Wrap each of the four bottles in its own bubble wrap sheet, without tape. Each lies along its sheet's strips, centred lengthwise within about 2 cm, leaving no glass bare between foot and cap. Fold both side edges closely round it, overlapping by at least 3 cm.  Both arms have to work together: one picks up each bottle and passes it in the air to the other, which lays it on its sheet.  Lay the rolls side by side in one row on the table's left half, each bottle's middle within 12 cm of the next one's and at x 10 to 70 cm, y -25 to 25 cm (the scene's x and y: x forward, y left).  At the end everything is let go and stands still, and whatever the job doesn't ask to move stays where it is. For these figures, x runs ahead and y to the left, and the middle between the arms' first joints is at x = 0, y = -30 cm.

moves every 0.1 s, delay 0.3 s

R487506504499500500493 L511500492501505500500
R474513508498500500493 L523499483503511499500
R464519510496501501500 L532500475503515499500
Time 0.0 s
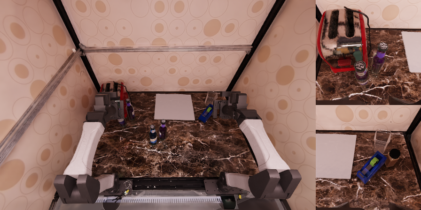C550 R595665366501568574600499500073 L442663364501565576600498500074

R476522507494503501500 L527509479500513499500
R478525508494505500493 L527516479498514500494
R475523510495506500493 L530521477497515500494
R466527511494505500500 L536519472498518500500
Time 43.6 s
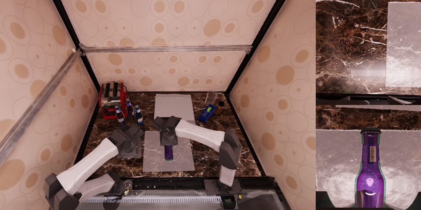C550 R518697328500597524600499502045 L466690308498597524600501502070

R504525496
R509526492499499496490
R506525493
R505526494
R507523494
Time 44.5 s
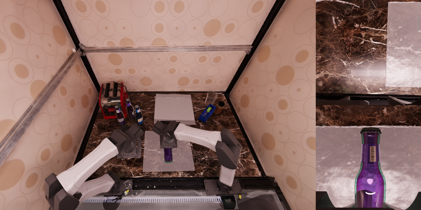C550 R518707328499597525600500502045 L466690308498597524600501502070

R506517495499499497490
R506517495
R506516495
R506513494
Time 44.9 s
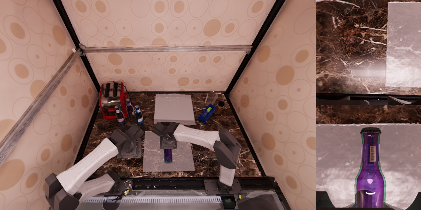C550 R518710328499597525600501502045 L466690308498597524600501502070

R506511494
R505509495
R505509495
R505509495
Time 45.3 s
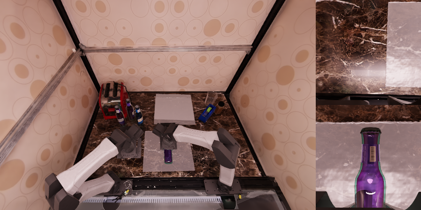C550 R518712328499597525600500502045 L466690308498597524600501502070

R505509495
R505507496
R503504497500499499524
R501501499501499500524
R500500499501499500520
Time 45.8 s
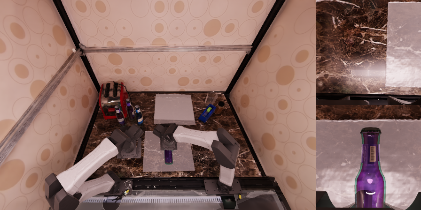C550 R519713327500597524600499502045 L466690308498597524600501502070

R502500498
R502500499
R503500500
R503500500
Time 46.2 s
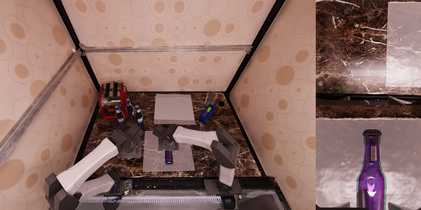C550 R519714327500597524600499502069 L466690308498597524600501502070

R502500500
hold
hold
hold
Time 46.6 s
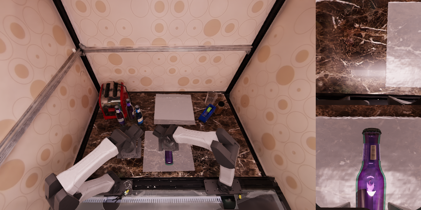C550 R519714327501597524600499502068 L466690308498597524600501502070

hold
R499489501501500503500
R498479501503500506500
R500468502504500507500
R503464503503500506500
R515470507
R522475514500500501500
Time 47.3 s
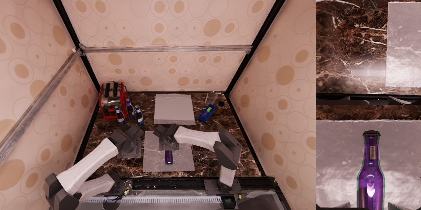C550 R519710327498596527600502502068 L466690308498597524600501502070

R530484520499500500500 L514506501
R535492521498499499500 L528512503
R533499516497498498500 L534516505
R535505512495497497500 L536518505
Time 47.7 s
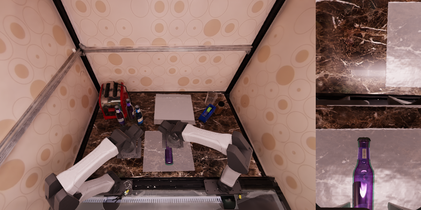C550 R525701328496596529600504502068 L466690308498597524600501502070

R535507511495497497500 L537519506501496501500
R532506510495497498500 L535517506502496501500
R524513507496497499500 L534520507502496501500
R516521505497497501500 L536522508503496500500
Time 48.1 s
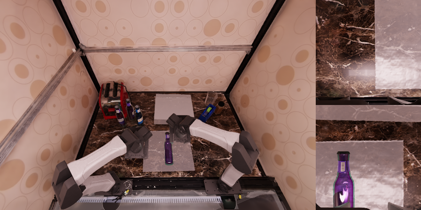C550 R536701335500596528600500500068 L476695309499597523600501500070

R509520501497497501500 L528517507503497500500
R505522498496498501500 L518520505502497500500
R500523499497499502500 L511522505503498499500
R501525498497500501500 L506525502
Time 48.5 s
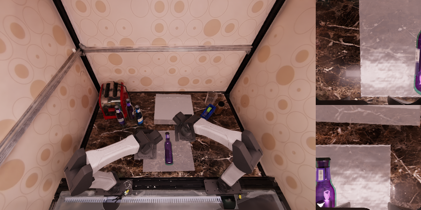C550 R545705338502596527600497502068 L487702310498597522600502501070

R502524497496500500500 L501525499500499503500
R502521497495500500500 L503521500
R501520498495500500500 L503518501
R501517497495500500500 L502513500
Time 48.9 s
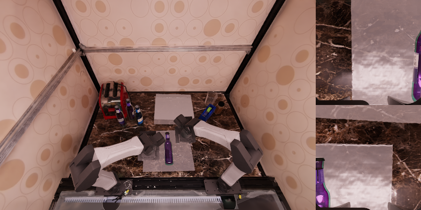C550 R545710339500596528600499503068 L490709311500597524600500503070

R501517497495500500500 L502511500
R501518497495501500500 L503510500
R501519497495501499500 L503511500
R502516497495501499500 L503512500
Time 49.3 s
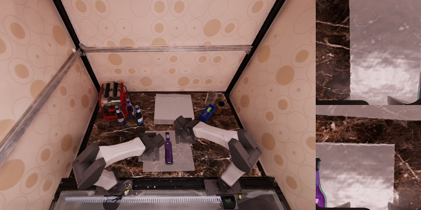C550 R545713339500596528600499503068 L490713311499597523600500503070

R501513497495501500500 L502512500
R500511498496501500500 L502511500
R500510498496501500500 L502508500
R501510498496501500500 L502506501
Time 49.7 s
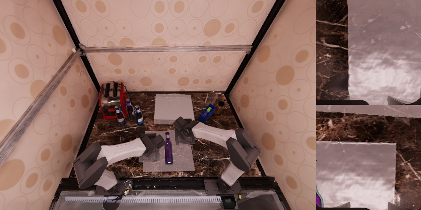C550 R545715339501596528600498503068 L490715311499597523600500504070

R501511497495501500500 L503504501
R501509498496501500500 L502504501
R500505498 L503504501
L502504501
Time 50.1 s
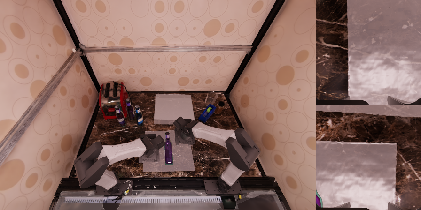C550 R545716338501596527600498503068 L490717311499597523600500504070

L502503501
L501502501
hold
hold
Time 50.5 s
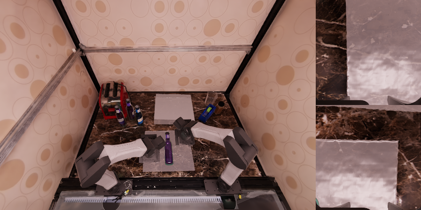C550 R546718338501597525600498503068 L490717311498597523600501503070

hold
hold
L502500500
L504500500
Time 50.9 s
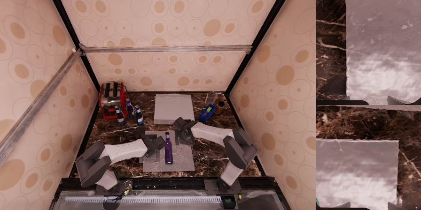C550 R546718338501597524600498503068 L491718311497597524600502504070

R500502501 L504502500
R500504501 L504503501
R500504501 L504501501
R500504500 L503501501
R501504500 L502501501
R501504500 L502501501
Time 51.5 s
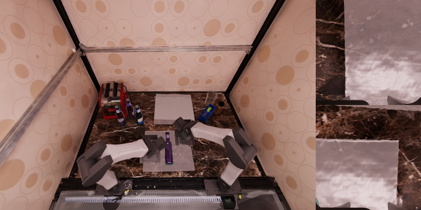C550 R546718338501597524600499503068 L491719311497597524600502503070

R501504500 L502501501
R500504500 L502501501
R501504499 L502501501
R500503499 L502501500
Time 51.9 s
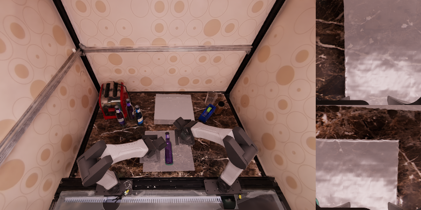C550 R545718338500597524600499503068 L491719311497597524600502503070

R501504499
R501504499
R500504499
R500503499
R501504499
R500504499
R500504499
R495504499500499500492 L505502500500500500490
R491504499500499500492 L508503501500500500490
R492503499 L507503500
R491503499500500498487 L504503500499500502489
R490503499500500498487 L506503500499500501488
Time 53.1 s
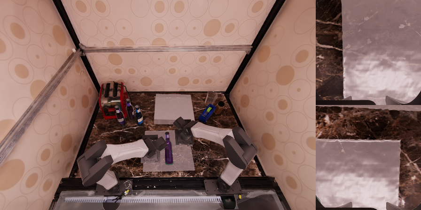C550 R545718338499597524600500503060 L492719311499597525600501503059

R490503499500501499479 L506503500499500501479
R492503499500501499491 L504503500499499502489
R490503498500501499478 L504503500499499502478
R493504498499500498490 L503503499499499502490
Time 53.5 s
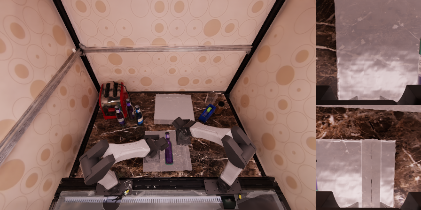C550 R543718338499597524600500503038 L495719311499597525600500502039

R492504499499500498478 L504503499499499502478
R494504499499500497490 L503503499499500502490
R496504498500500497500 L501503499
R497504498 L500503499
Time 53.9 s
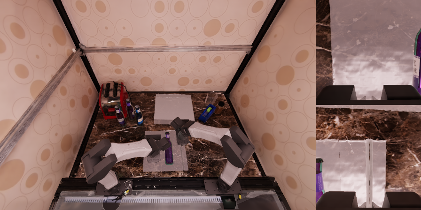C550 R540718338498597525600501503006 L497719312500597525600500503006

R497504498 L500503499
R497504498 L500503499
R497504498 L500503499
R497504498 L500503499
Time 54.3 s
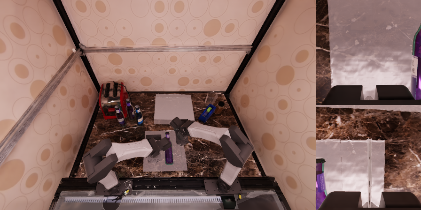C550 R540718338499597524600501503003 L497719312499597526600500503000

R497504498 L499503499
R497504498 L499503499
R497504498 L499503499
R497504498 L499503499
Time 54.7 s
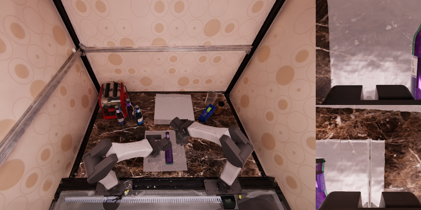C550 R540718338499597524600501503003 L497719312499597526600500503000

R497504498 L499503499
R497504498 L499503499
R497504498 L499503499
R497504498 L499503499
R497504498 L499503499
R497504498 L500499499500499500500
R497504498 L501495500500500499500
R497504498 L502491500501500498500
R497504498 L503488501502500496500
R497504498 L500487500501500496518
R497504498 L497487500501500497518
R497504498 L494488499500500498531
R497504498 L491489498499500499515
R497504498 L488490498499500500526
R497504498 L488490498499500500515
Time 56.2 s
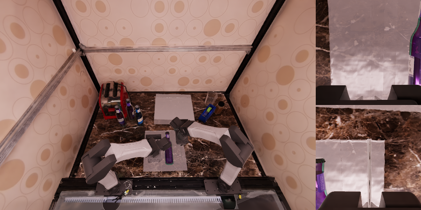C550 R540718338499597524600501503003 L498718312501596527600498503024

R497504498 L488491499499500499525
R497504498 L488491499499501499516
R497504498 L490495499498501499508
R497504498 L493499498
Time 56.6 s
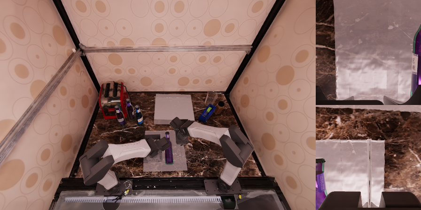C550 R540718338499597524600501503003 L496717311500597526600499503059

R497504498 L495501498
R497504498 L497502499
R497504498 L498501500
R497504498 L497503499
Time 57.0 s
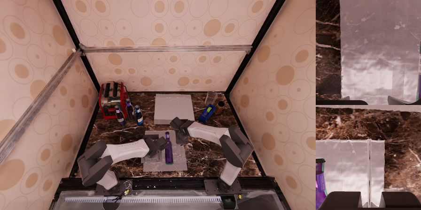C550 R540718338499597524600501503003 L493718311499597525600500504071

R497504498 L497505499
R497504498 L497505499
R497504498 L496505499
R497504498 L496505499
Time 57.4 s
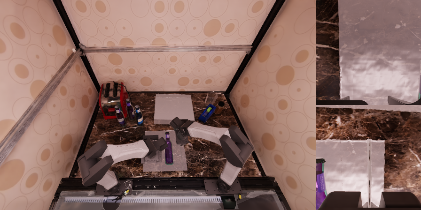C550 R540718338499597524600501503003 L494719311500597526600499504071

R497504498 L496505499
R497504498 L496505499
R497504498 L496505499
R497504498 L496505499
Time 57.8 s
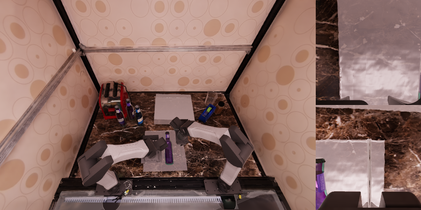C550 R540718339499597524600501503003 L494719311500597526600499503071

R497504498 L496505499
R497504498 L496505499
R497504498 L496505499
R497504498 L496505499
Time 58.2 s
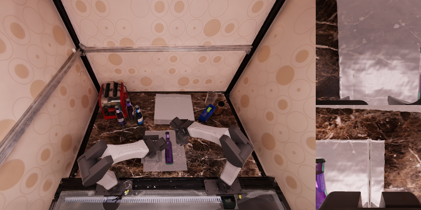C550 R540718339499597524600501502003 L494719311500597526600499502071

R498504498 L496505499
R497504498 L496505499
R497504498 L496505499
R497504498 L496505499
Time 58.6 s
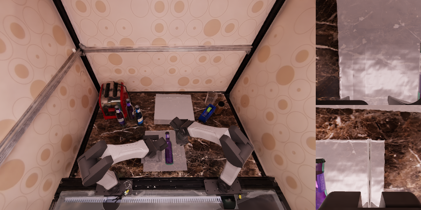C550 R540718339499597524600501502003 L494719311500597526600499502071

R497504498 L496505498
R497504498 L501505499498500500489
R497504498 L505505499498500500489
R498504498 L506504499
R498504498 L506505500498499501488
R498504498 L505505500499499501484
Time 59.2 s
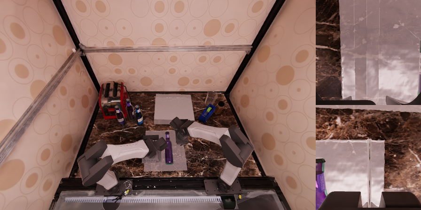C550 R540718339499597525600501502003 L494719311501597526600499502060

R498504497 L507504500499499501479
R498504497 L506505499499499501489
R498504497 L506505500499499501478
R498504497 L505505500499499501491
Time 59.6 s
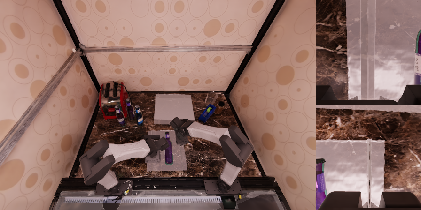C550 R540718339499597525600501502003 L496719312501597526600498502039

R498504497 L504505500498498502477
R498504497 L504505499498499502489
R498504497 L503505499
R498504497 L503505499
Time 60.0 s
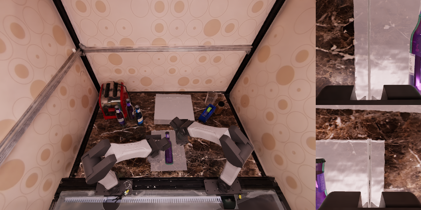C550 R540718339499597525600501502003 L498719312502597526600498502007

R498504497 L503505499
R498504497 L503505499
R498504497 L503505499
R498504497 L503505499
R498504497 L503505499
R498504497 L503505499
R498505497 L503505499
R498504497 L503505499
R498504497 L503505499
R498504497 L503505499
R498504497 L503505499
R498504497 L503505499
R498504497 L503505499
R498504497 L502498499499498495496
R498504497 L500492499499499489496
R498495497 L499486498499499484496
R499486497 L499480498498500481496
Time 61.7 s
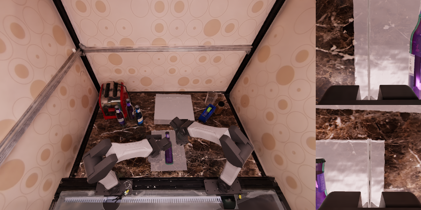C550 R540718339499597525600501502003 L498719312501597526600499502003

R496478498 L500476498499501478496
R493471501 L501475498499501476497
R486467503503499501497 L502477498500501476497
R482466503503499502497 L504478498500501476497
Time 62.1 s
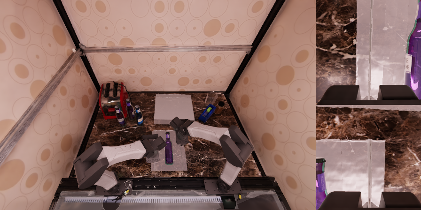C550 R541717338500597523600499502003 L498716312515595526599483503003

R476467503504499502497 L506478498500501476497
R472469502504499503497 L508478498499501476497
R469476501503499502498 L505483498499501483497
R469481501503499501498 L502488498499501491497
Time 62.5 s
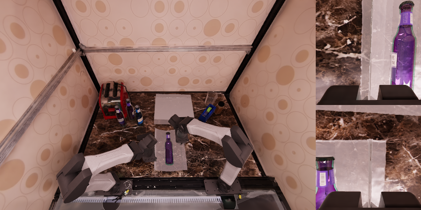C550 R539711338503598521600497502003 L500711312539588527591458503003

R470485501 L500492499499500495497
R471486501 L499493499500500497497
R473488501 L498493500500500497497
R474490501 L498494500
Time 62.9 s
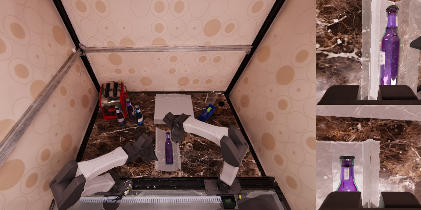C550 R531705338501598522600498502003 L502708311552581527584445503003

R476491501 L498495500
R476492500 L498498500
R482491500503500501498 L498500500
R487491500502500502498
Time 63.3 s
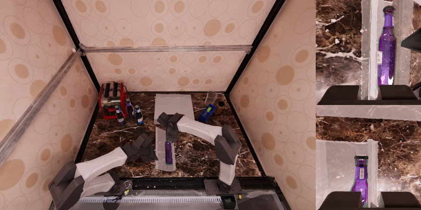C550 R524705338502598522600498502003 L502706311555579527582443503003

R489491500502500502514
R488491500502499501509
R486490500502499501518
R485489500502499502505
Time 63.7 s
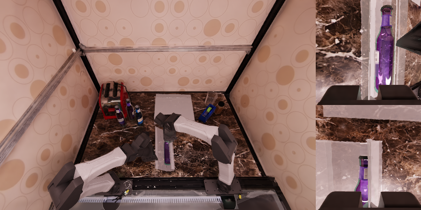C550 R521705338502597523600498502003 L502706311555579526582442503003

R485488500503500502516
R486488500502500502509
R481489500502500502506
R478490501
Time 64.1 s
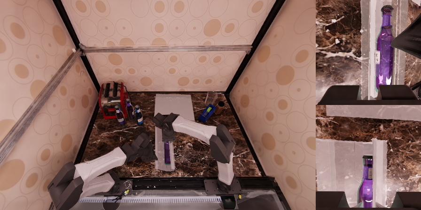C550 R519705337502597522600497502024 L502706311555579526582442503003

R474491500503500502500 L496503500500500499497
R473491500503500502500 L492505500
R473491499503500501500 L491507499500500497497
R475491500 L493505499500501495497
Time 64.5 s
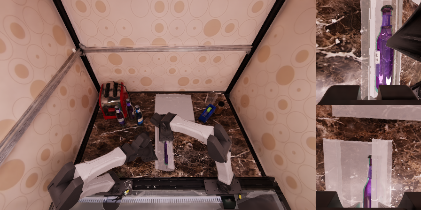C550 R515704337502598522600497502033 L501706311555579527582443503003

R476487501503500501500 L495506499500502495497
R477482502503500502500 L496507499500502495497
R480475502504500502500 L497508498500502495497
R483471501504500502500 L498507498500502496497
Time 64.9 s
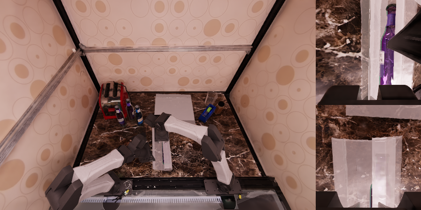C550 R508704337502598521600497503033 L497709311555579528581442504003

R487474501504500502500 L499505498500502497497
R491477502504500502489 L501501498500502497497
R496480502503500501489 L502500498500502498497
R498482501503500501500 L503499498
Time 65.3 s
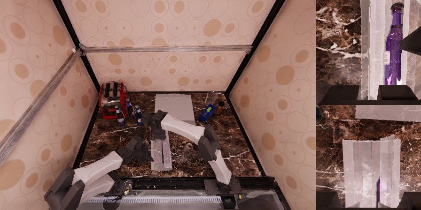C550 R504699337502598521600497503033 L495712311558577528579439504003

R498483502503500501500 L503499498
R499482502503500501500 L503499499
R498481503504500501500 L503499499
R499482503504500501500 L503499498
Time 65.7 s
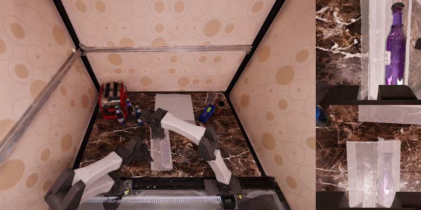C550 R503695337502598521600498503022 L495713311559576528579438504003

R499485503504500501500 L502500499
R499487503503500501500 L502500499
R499488503503500501500 L502500499
R498488503504500501500
